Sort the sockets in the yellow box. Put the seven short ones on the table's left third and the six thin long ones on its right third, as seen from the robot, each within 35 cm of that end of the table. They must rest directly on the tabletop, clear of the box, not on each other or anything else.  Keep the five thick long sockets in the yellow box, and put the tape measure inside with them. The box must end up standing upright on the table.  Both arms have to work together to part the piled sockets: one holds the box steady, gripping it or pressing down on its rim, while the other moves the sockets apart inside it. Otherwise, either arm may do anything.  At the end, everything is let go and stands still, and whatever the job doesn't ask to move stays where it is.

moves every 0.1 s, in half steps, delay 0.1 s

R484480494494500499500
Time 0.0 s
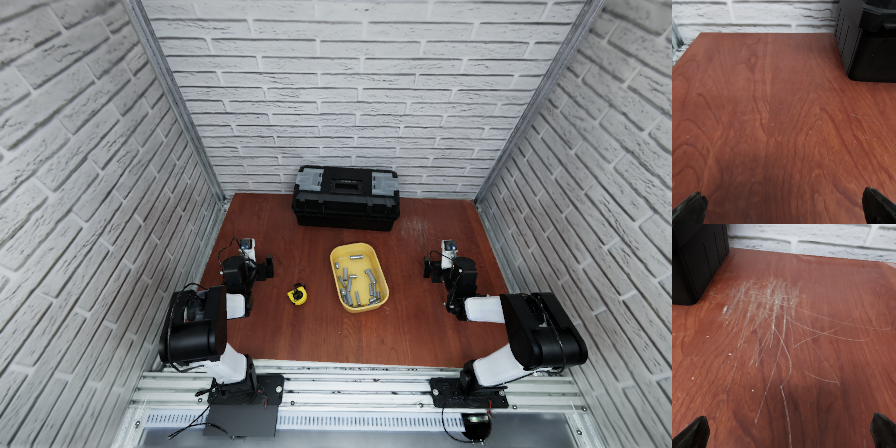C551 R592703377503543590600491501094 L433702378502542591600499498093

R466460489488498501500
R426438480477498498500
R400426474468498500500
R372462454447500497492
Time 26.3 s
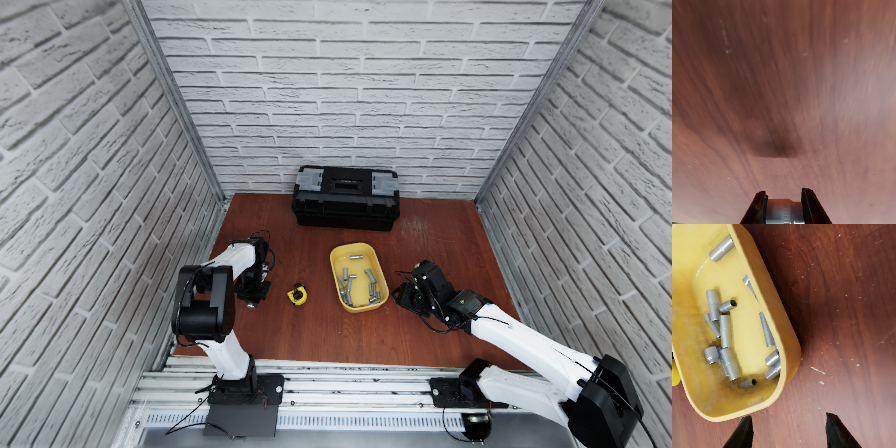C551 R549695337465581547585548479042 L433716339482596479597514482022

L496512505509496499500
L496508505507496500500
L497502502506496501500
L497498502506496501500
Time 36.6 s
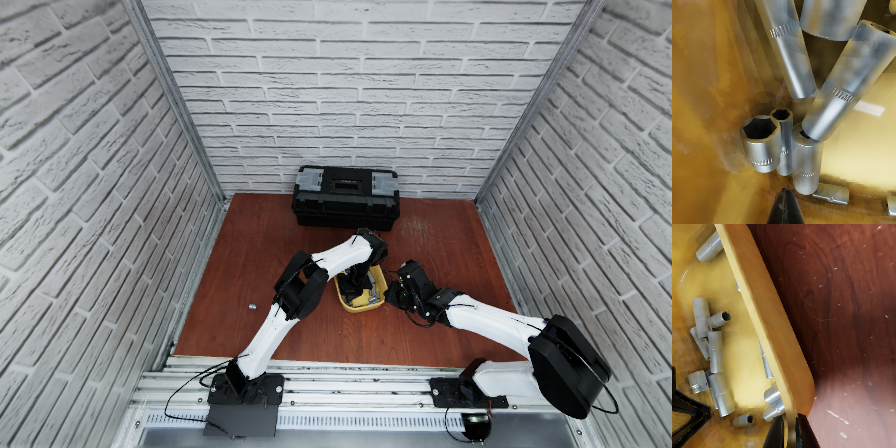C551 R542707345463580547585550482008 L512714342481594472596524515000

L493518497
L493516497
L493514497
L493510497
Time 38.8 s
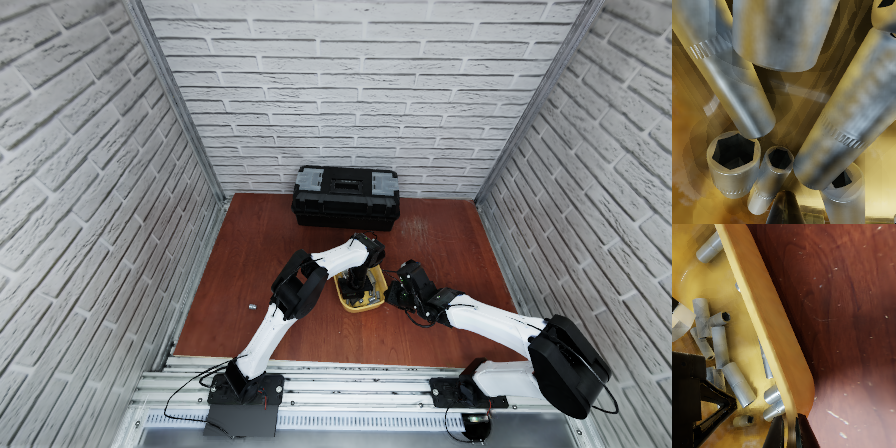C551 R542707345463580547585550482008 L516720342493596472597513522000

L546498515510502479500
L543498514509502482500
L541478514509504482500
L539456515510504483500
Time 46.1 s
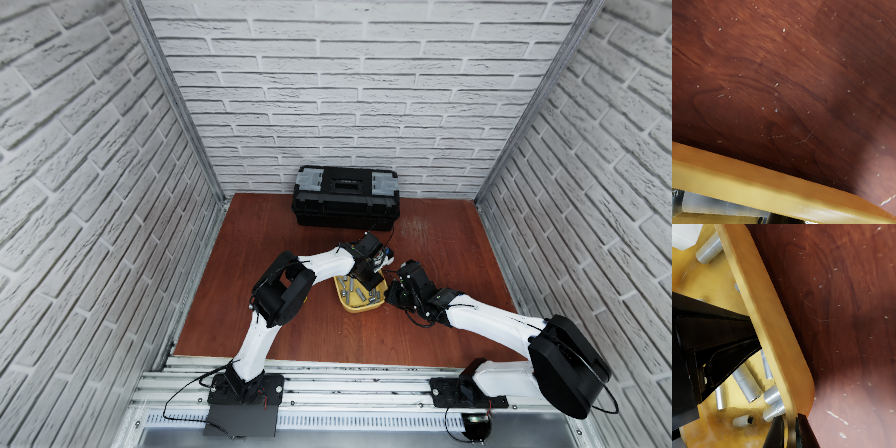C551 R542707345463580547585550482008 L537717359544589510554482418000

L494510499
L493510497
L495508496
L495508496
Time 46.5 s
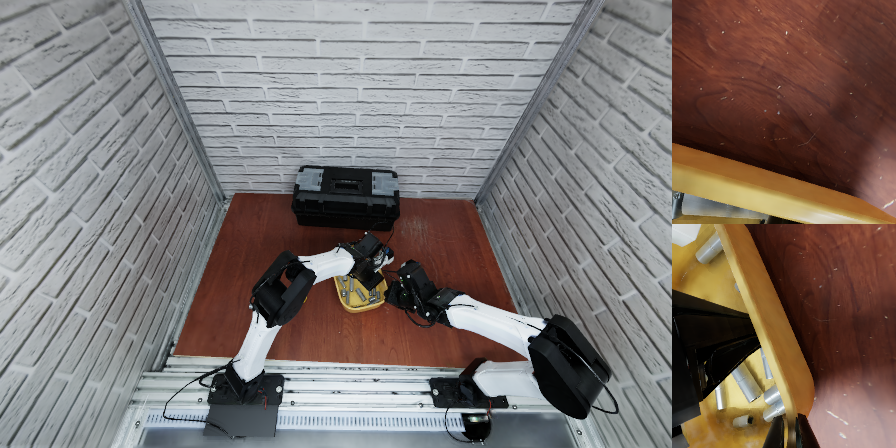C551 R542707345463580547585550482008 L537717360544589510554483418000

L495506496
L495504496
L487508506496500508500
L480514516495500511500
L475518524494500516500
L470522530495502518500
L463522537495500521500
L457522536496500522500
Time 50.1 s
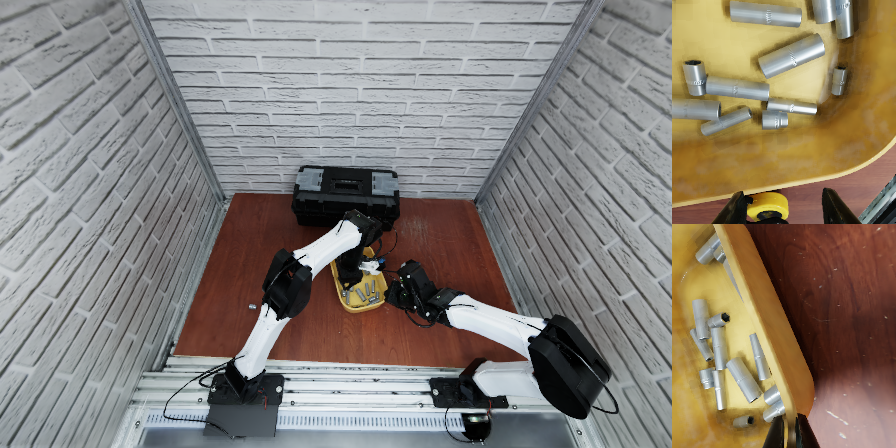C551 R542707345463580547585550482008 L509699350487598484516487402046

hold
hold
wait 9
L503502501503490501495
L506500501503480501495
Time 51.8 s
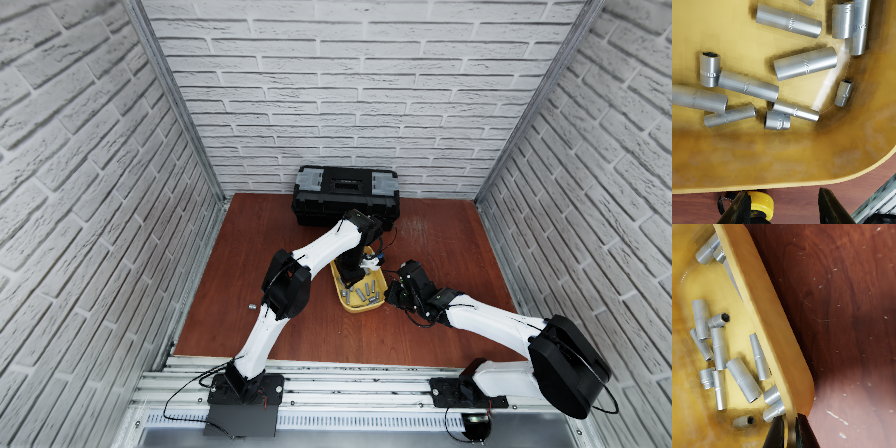C551 R542707345463580547585550482008 L510699351489598485536490407042

L538494499515378497500
L540494499515366497500
L543494502514358495500
L544494504511354495500
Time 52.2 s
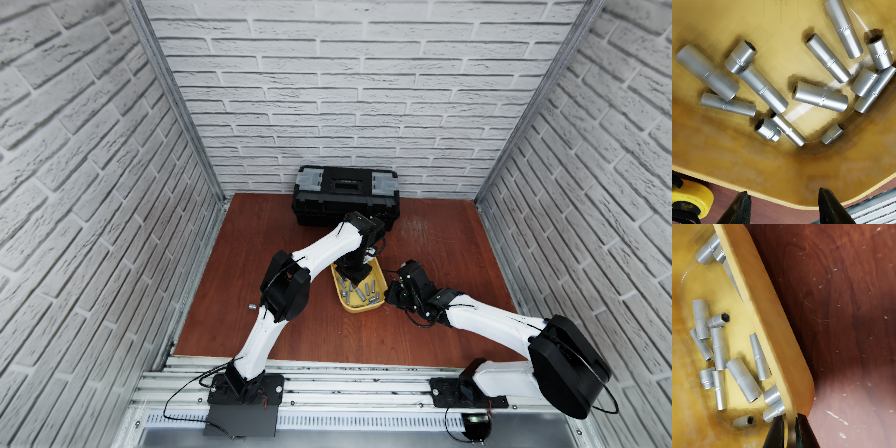C551 R542707345463580547585550482008 L514699350495599488580496440042

L542496505507356493500
L542494505506360491500
L538496506503376491500
L535494505502388492500
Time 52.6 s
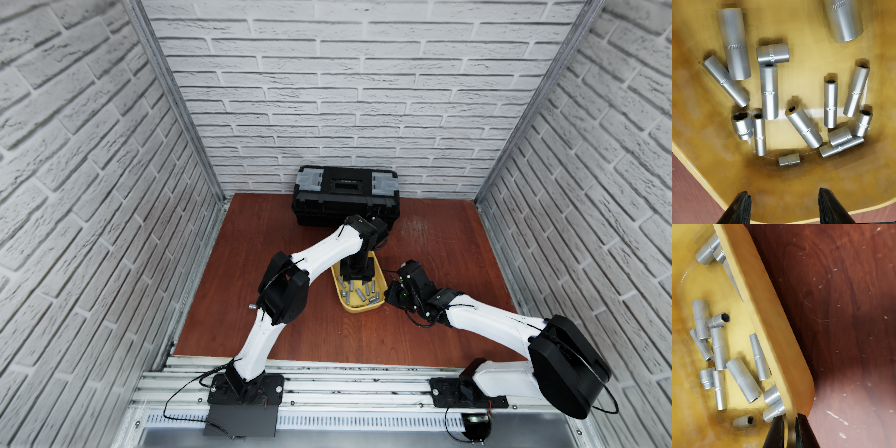C551 R542707345463580547585550482008 L519699350504600491600497503042

L528496505502414492500
L522498504501434494500
L514498503502458496500
L511496505503476498500
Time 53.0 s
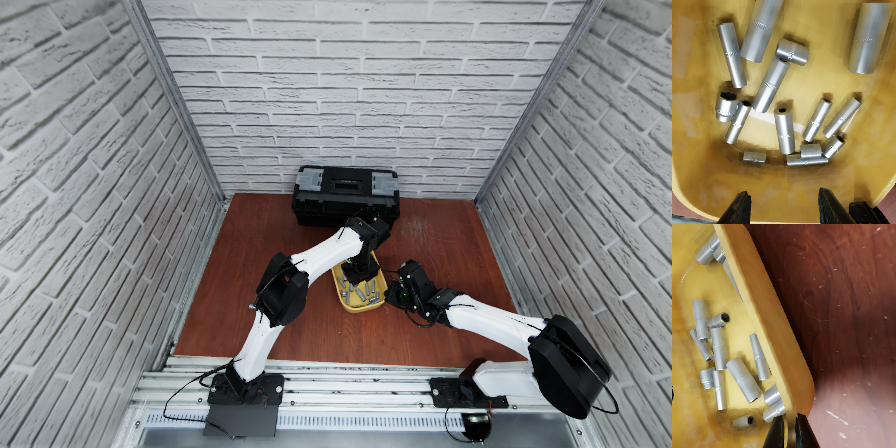C551 R543707345463580547585550482008 L522700351509599494590495543042

L507494503503488498500
L504494502503494498500
L503494501
L503494501
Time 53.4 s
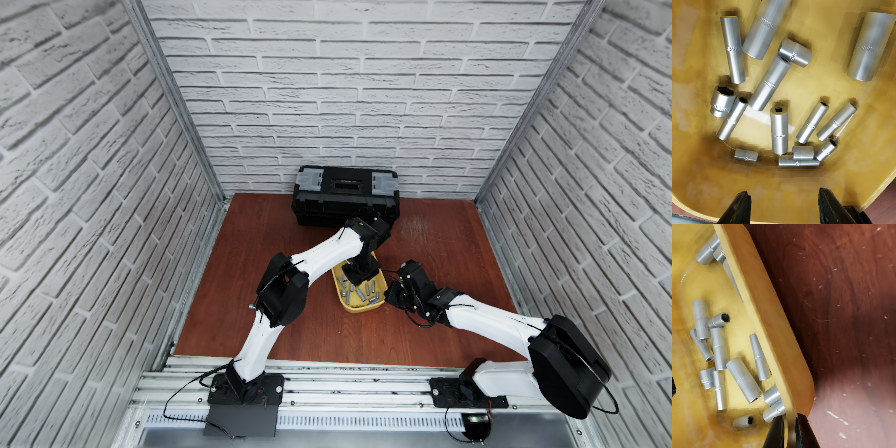C551 R543707345463580547585550482007 L523700351510599494587494550042

L503494501
hold
hold
hold
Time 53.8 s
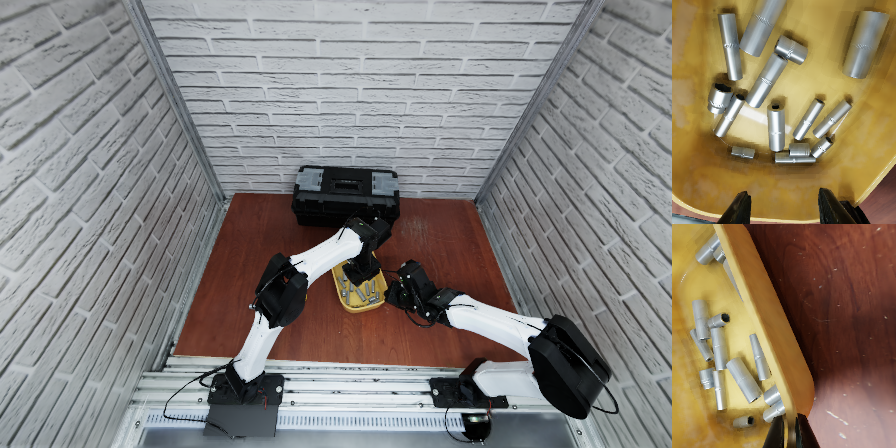C551 R543707345463580547585550482007 L523699351511599495586493550042

hold
hold
L498518501501500502484
L499534503501500502484
L498564504501500502491
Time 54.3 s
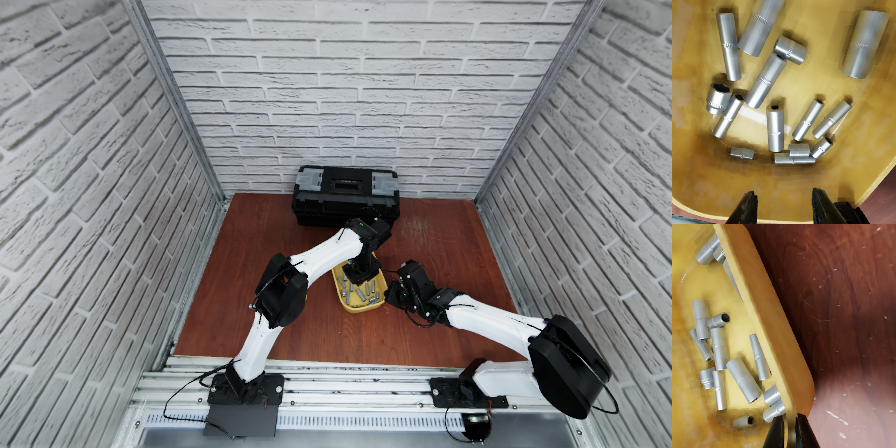C551 R543707345463580547585550482007 L523700351511599495586493550031

L502582506
L504582509
L509572513
L511556517
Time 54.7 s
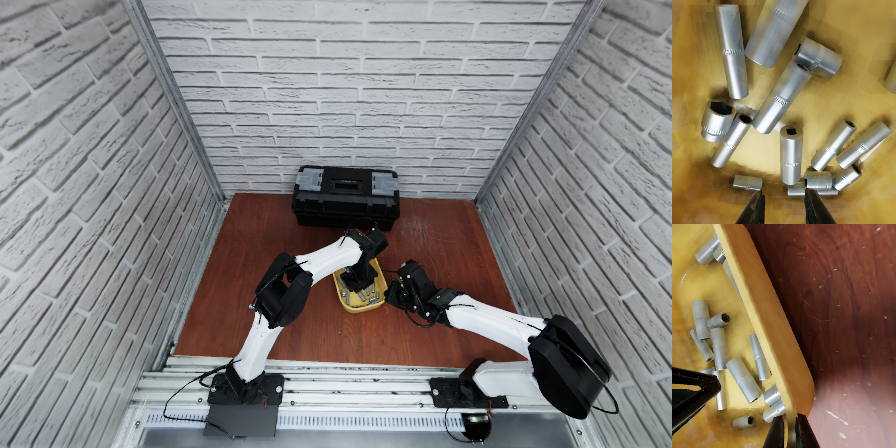C551 R543707345463580547585550482007 L522710349510599494586494550026

L507550514
L504546509
L499548506
L495548503496500505500
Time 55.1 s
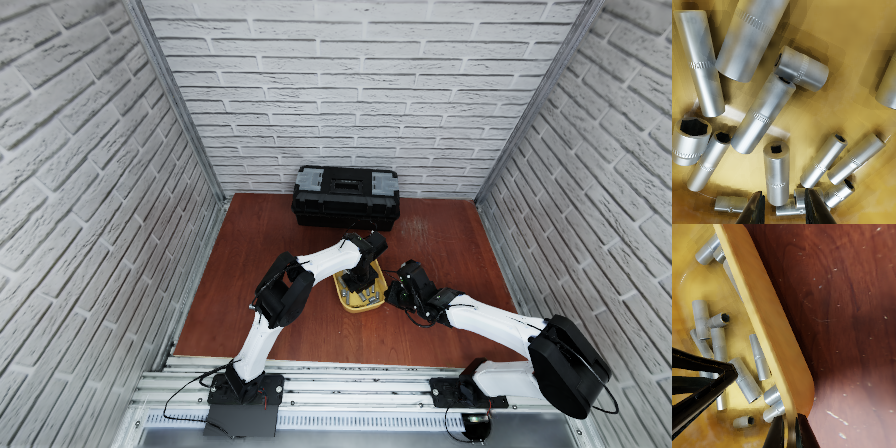C551 R543707345463580547585550482007 L524713351513599497586490550026

L494548502496500508500
L494546502496500508500
L493546500496500508500
L493544500496500508500
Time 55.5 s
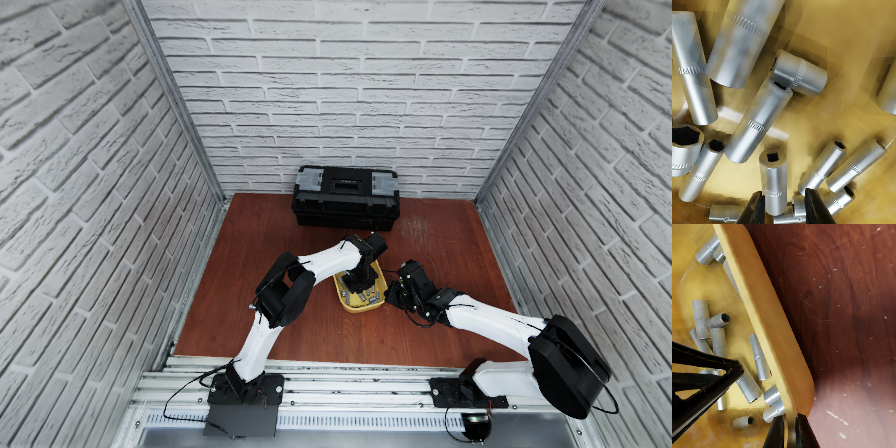C551 R543707345463580547585550482007 L524715351514599498586489550026

L492542498496500508500
L492540498496500508500
L490540500494500509500
L490538500494500509500
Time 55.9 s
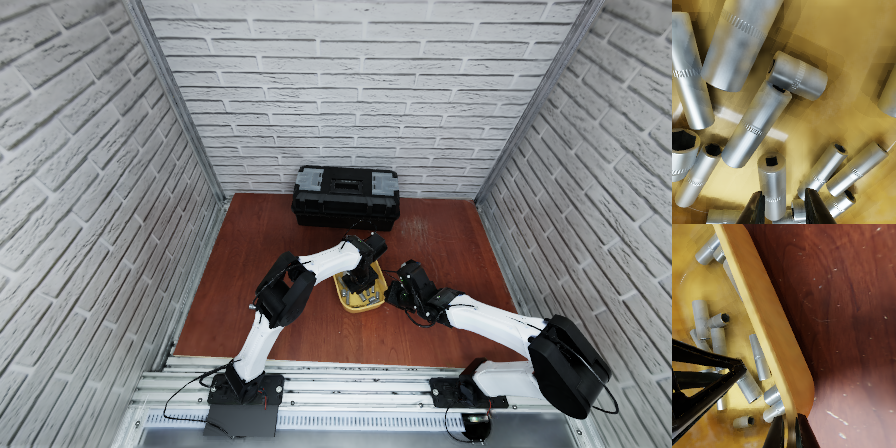C551 R543707345463580547585550482007 L524716351514599498586489550026

L492532498496500508500
L494516502
L498500504
L498498504
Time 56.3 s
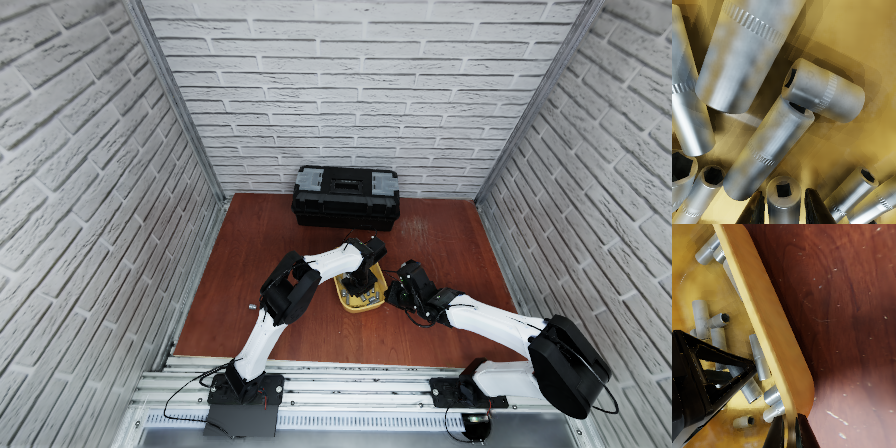C551 R543707345463580548585550482007 L523720350511599495586493550026

L498498504
L498498504
L498498504
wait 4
L501498502500500500483
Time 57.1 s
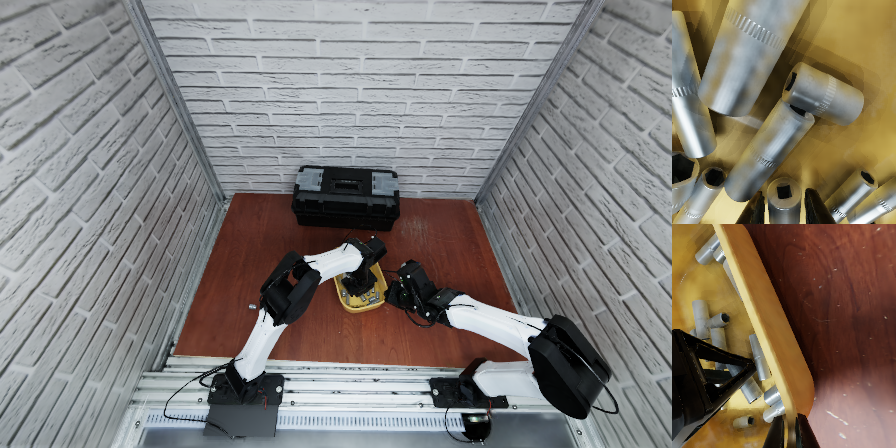C551 R543707345463580548585550482007 L523720351510599496586493550026

L502498499499500498483
L503498498499500498492
L503498498499500498494
L503498498499500498494
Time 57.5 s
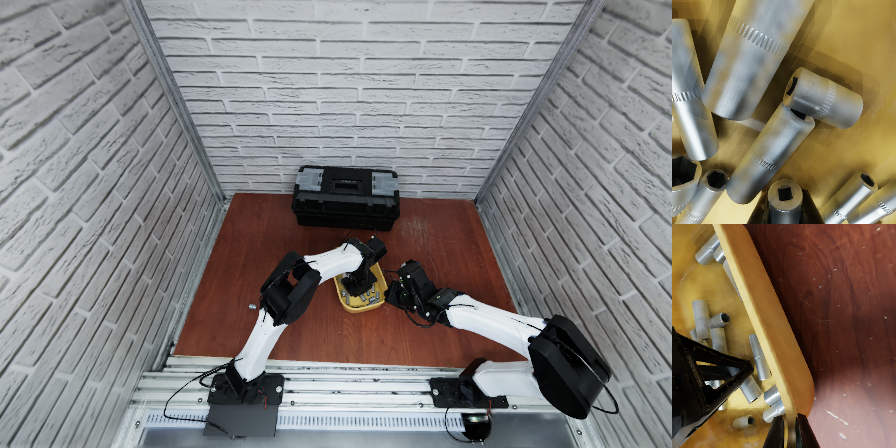C551 R543707345463580548585550482007 L523720351510599496586493550017

L503498498499500498494
L503498498
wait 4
L502484499
L502468499
L502446499
L499428498
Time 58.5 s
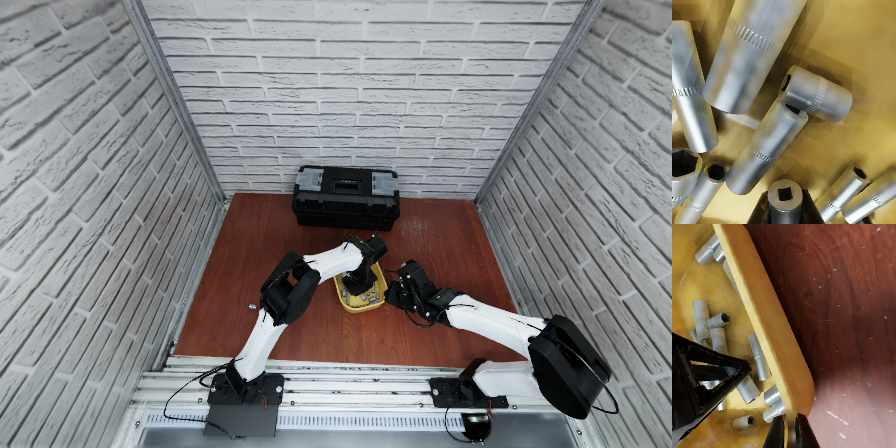C551 R543707345463580548585550482007 L523717352510599497586493550017

L496434498499504498490
L492446498500508500490
L487462499502518499490
L487470506506528498490
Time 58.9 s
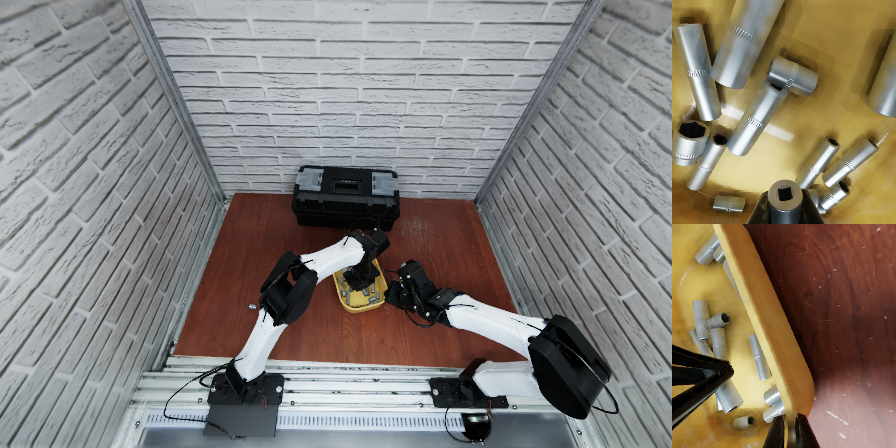C551 R543707345463580548585550482007 L524712352509599496587494548016

L485474517508538497490
L485474527511546495490
L481474537513556494490
L481480540514566495490
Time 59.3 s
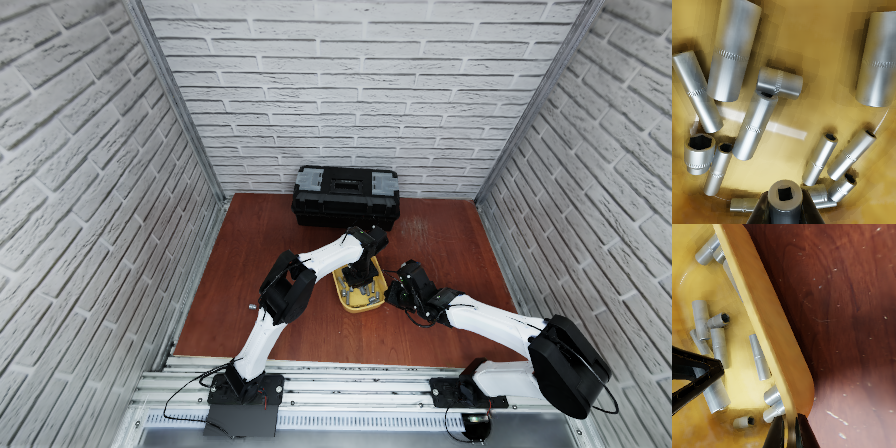C551 R543707345463580548585550482007 L522711354509599496594493532016

L479482541517574496490
L480484542518580498490
L479490543517584500490
L478492549519588499490
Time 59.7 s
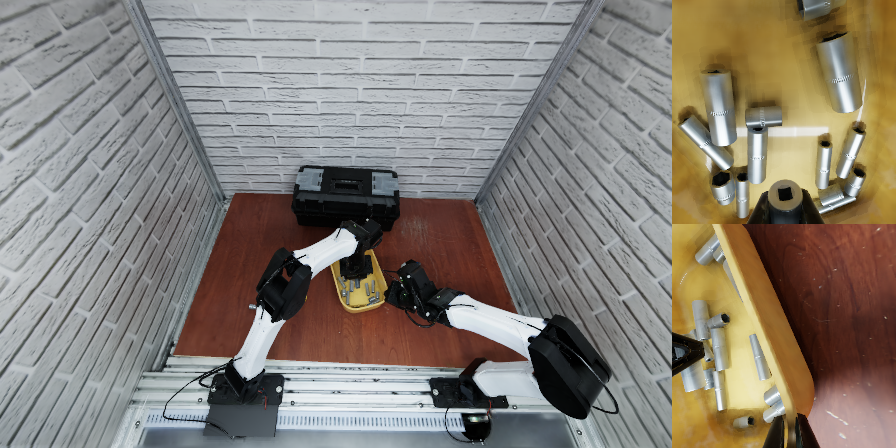C551 R543707345463580548585550482007 L520708359511599498599489499016

L477498552520590501490
L472506551519592504490
L474508551519592507490
L477504552519590507490
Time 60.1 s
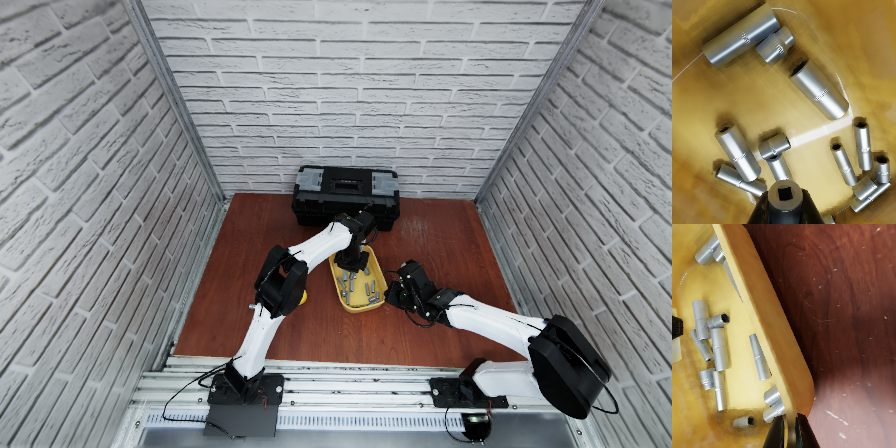C551 R543707345463580548585550482007 L517707366513599501590489458016

L478502549519588507490
L478502546519584507490
L478502542517578508490
L479504541516574506490
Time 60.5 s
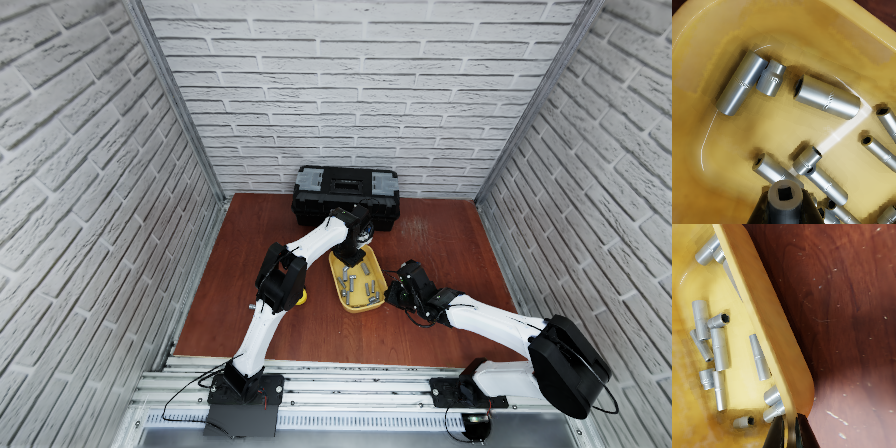C551 R543707345463580548585550482007 L515707372513599504566494426016

L481504537515564504490
L482504534513558505490
L486504529511546505490
L491504526509538503490
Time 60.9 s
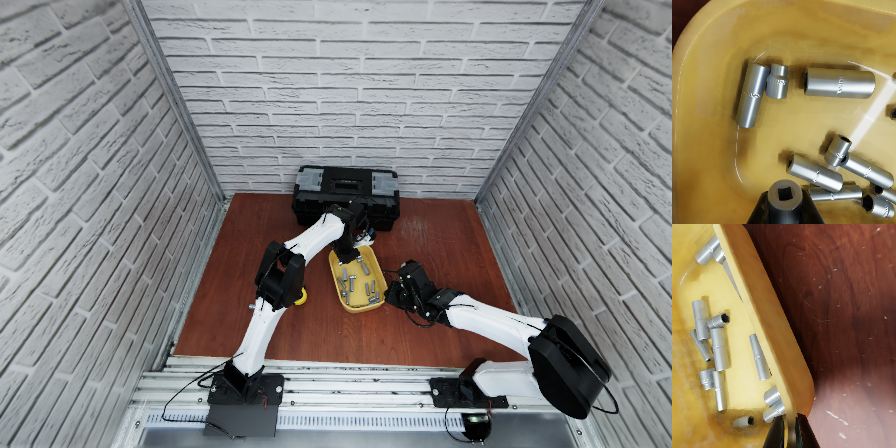C551 R543707345463580548585550482007 L512707376512599505541500409017

L493510519507526503490
L495516513506516501490
L496530512504508502490
L495544511
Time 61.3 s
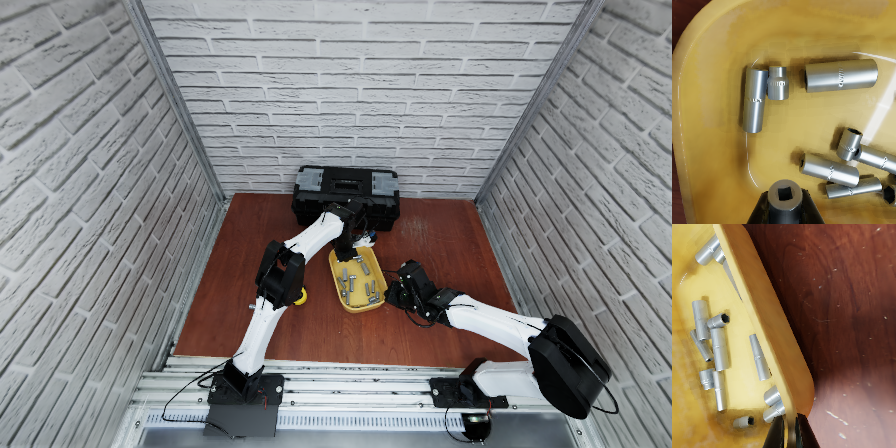C551 R543707345463580548585550482007 L511707378512599506530502405017

L494560509
L494568509
L496560512
L497550514
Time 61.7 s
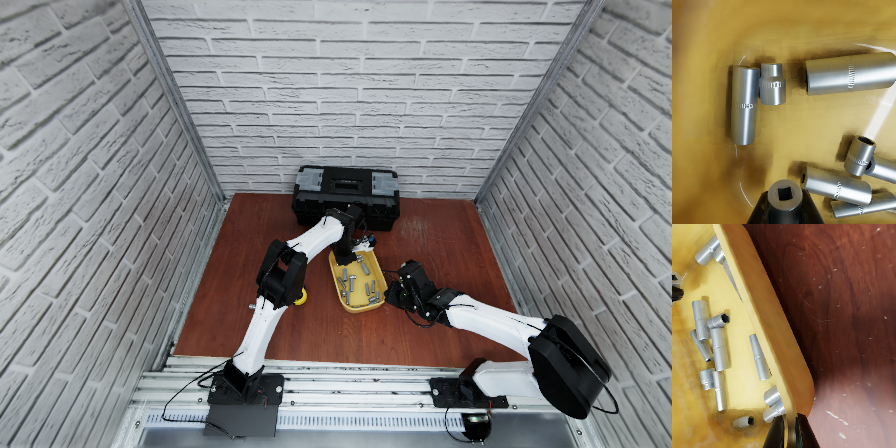C551 R543707345463580548585550482007 L511713377511599505529502404017

L498532516
L497522514
L496516512
L494516509
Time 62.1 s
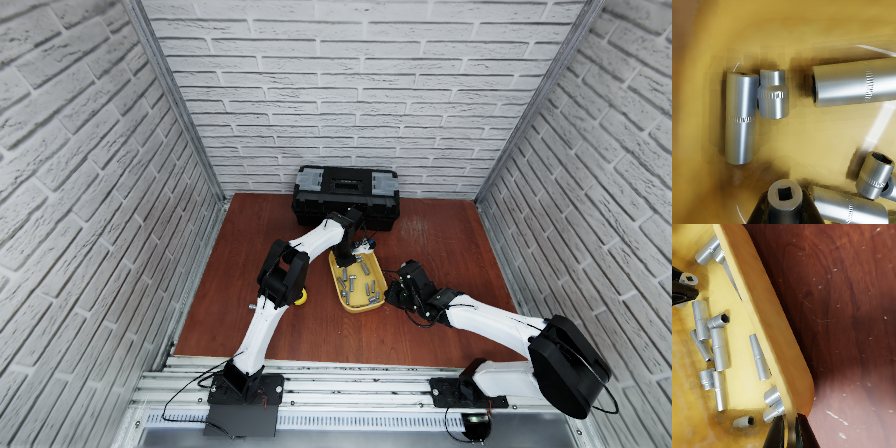C551 R543707345463580548585550482007 L511716378511599506528503404017

L493516507
L493516507
L493514504
L497510502
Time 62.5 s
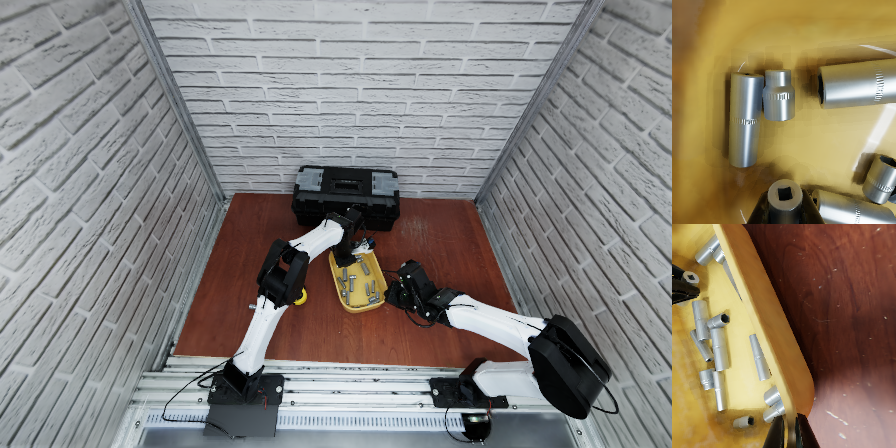C551 R543707345463580548585550482007 L511717379511599507528503404017

L498506501
hold
hold
hold
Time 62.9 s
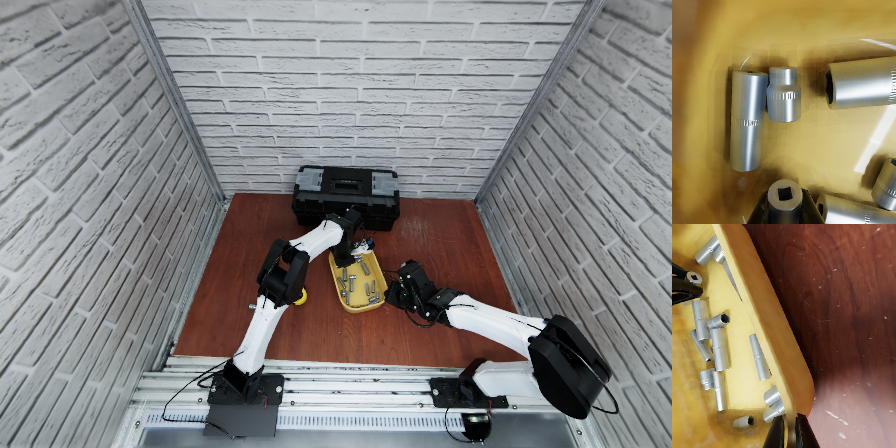C551 R543707345463580548585550482007 L510719379511599507528504404017

hold
L501500497500500500514
L501500497500500500509
L499500498500500500507
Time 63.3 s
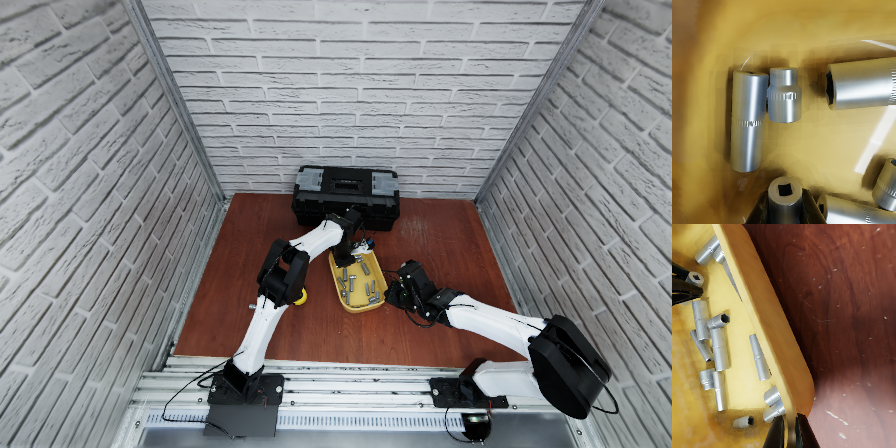C551 R543707345463580548585550482007 L510719379511599507528504404022

hold
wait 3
L500476500
L501456502
L503420501
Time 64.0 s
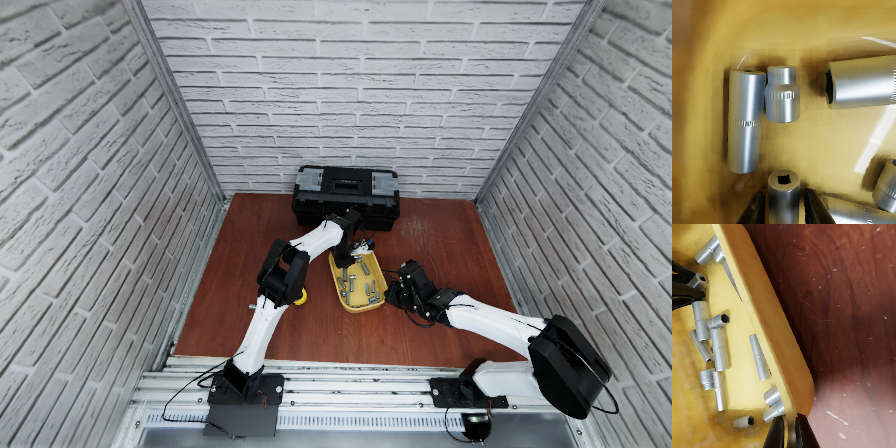C551 R543707345463580548585550482007 L510719379511599507528504404026

L505384504
L506380501501492497500
L504390495499482498500
L505432487494458499521
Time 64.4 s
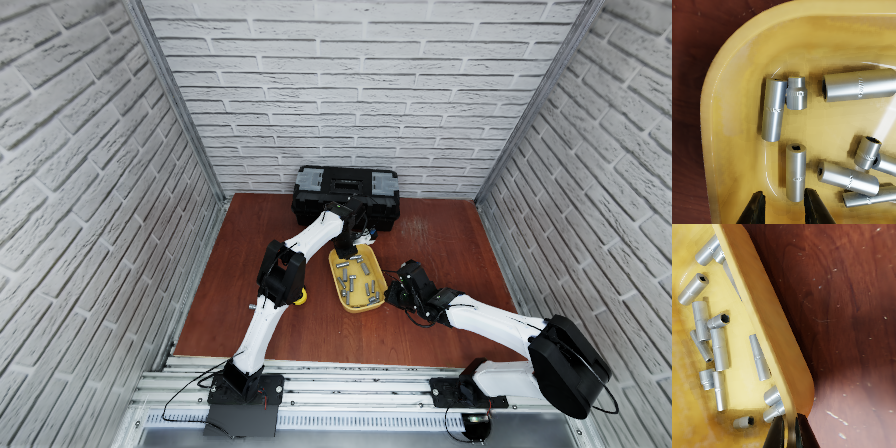C551 R543707345463580548585550482007 L512704382513599510529506405026

L512468485492438498521
L518494488492412496511
L534500494494396492500
L546500500500380486500
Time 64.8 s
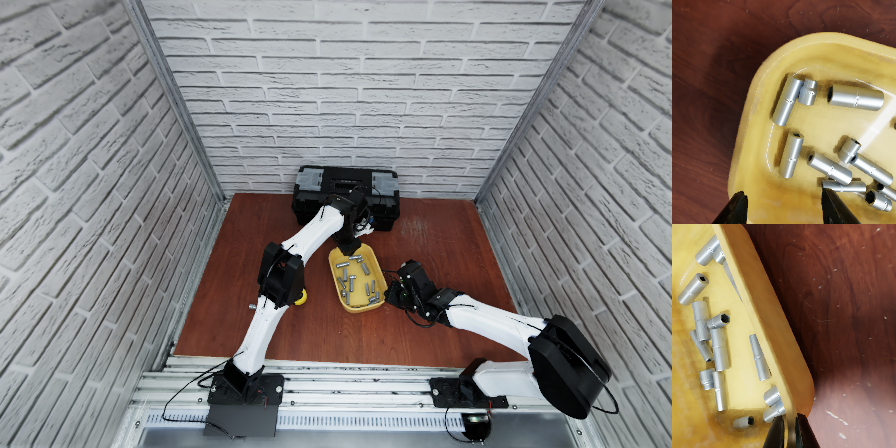C551 R543707345463580548585550482007 L513698381511599512556504417046

L549498508503370483500
L545496513505368479500
L545494520508368476500
L540496519508378476500
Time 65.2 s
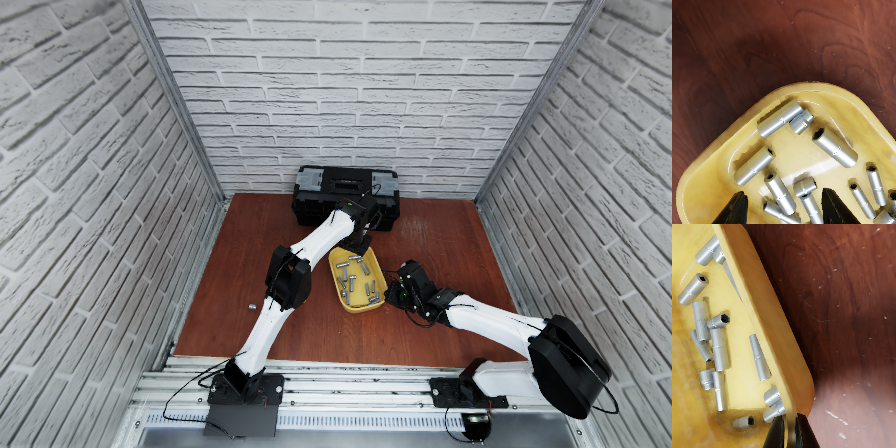C551 R543707345463580548585550482007 L519699381508598518592499461046

L537496519510388476500
L532498515509410482500
L525496512509430484500
L518494512508456490500
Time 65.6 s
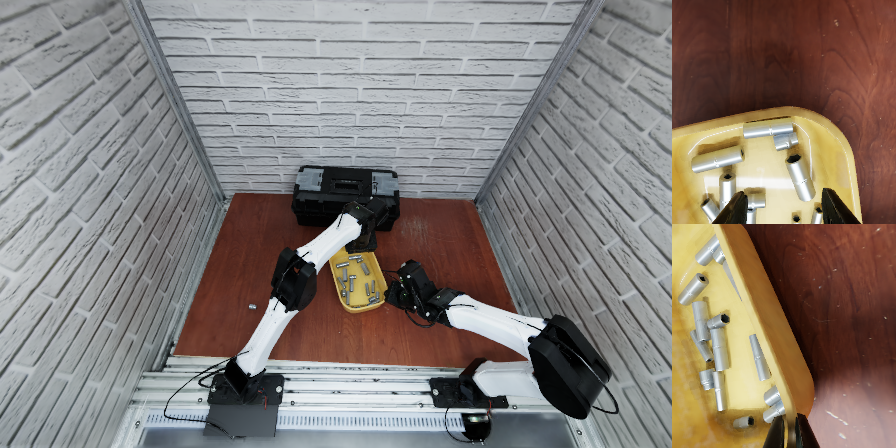C551 R543707345463580548585550482007 L524699382506597524599491510046

L508494509506472494500
L507494507505484497500
L507496507506490498500
L507496507504494499500
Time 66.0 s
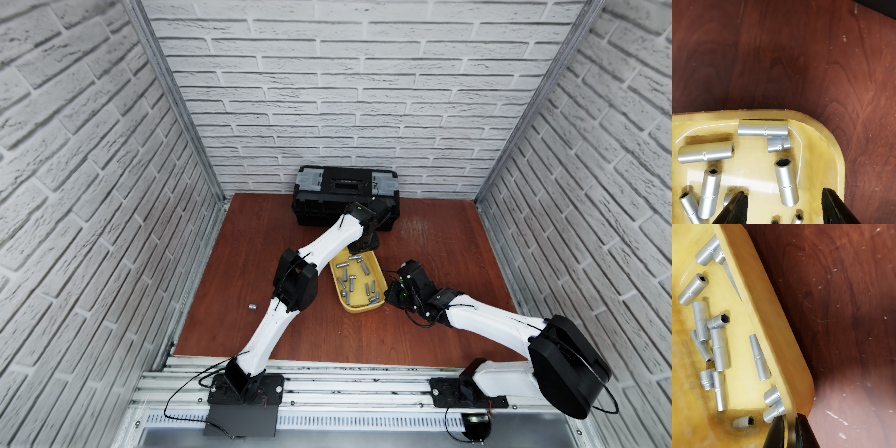C551 R543707345463580548585550482007 L524699383506597525597488523046

L509496506506496501500
L507496503
L503500498
hold
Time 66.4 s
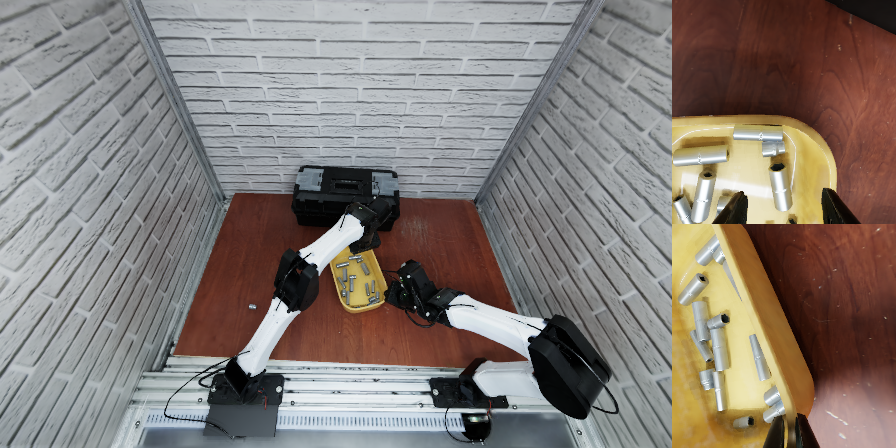C551 R543707345463580548585550482007 L525699384506596528596487525046

hold
hold
hold
L499518498500500500493
L499534498500500500493
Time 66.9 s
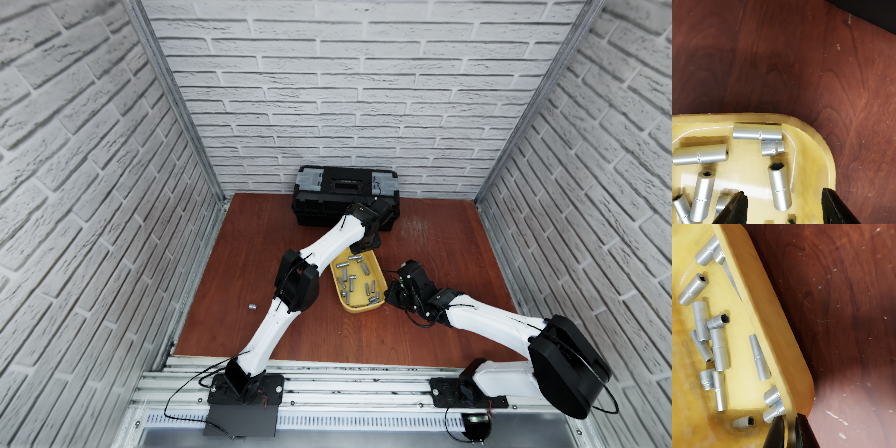C551 R543707345463580548585550482007 L525699384505596528596487525045

L499564498499500498495
L504568502
L510552510507500493500
L513532515509500489500
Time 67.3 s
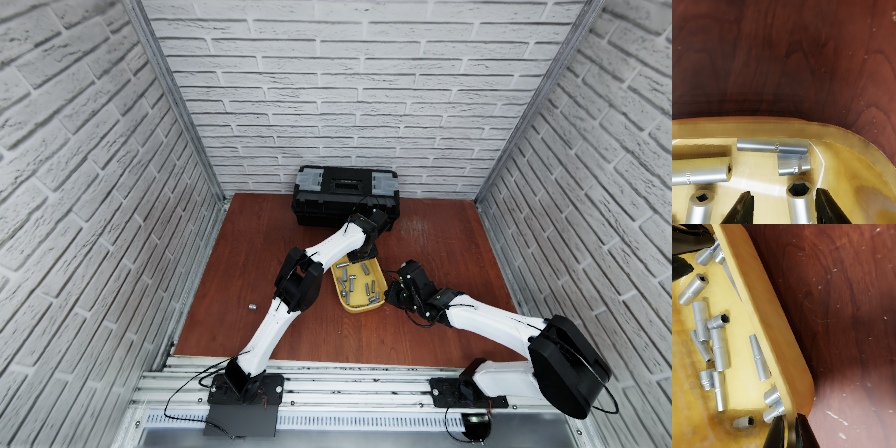C551 R543707345463580548585550482007 L523715381500597523597494525039

L518510519511498488500
L512506514509498489500
L510500510507500493500
L504500507506500494500
